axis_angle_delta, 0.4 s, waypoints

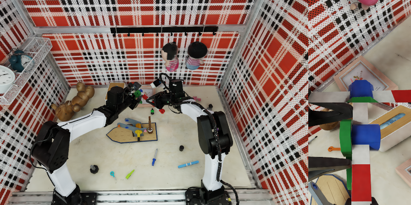R 457 -39 192, 31 88 -37, 83 -44 -34, 16. L 479 26 227, 83 -47 -31, -56 -75 -36, 54. Camera -133 -64 879, 64 0 -77, -1 -100 -1

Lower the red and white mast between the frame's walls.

right position: 0.6 -0.6 -0.1; rotation: -0.32 -0.26 -0.91 2.0; gripper: 0.0
left position: -0.4 -0.2 0.1; rotation: -0.26 0.19 -0.95 0.7; gripper: 5.4
